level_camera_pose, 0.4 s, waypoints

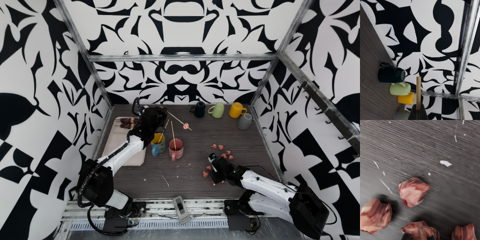R 211 887 306, -18 91 37, 90 0 43, 17. L -76 629 571, 31 25 91, 18 -96 21, 3. Camera 909, 1 78 62, 100 -1 0
R553722326482591537590500543017 L481657393531525591518404521003

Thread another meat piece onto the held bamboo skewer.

R548703331466579551592518534014 L481657393532525591518404520000
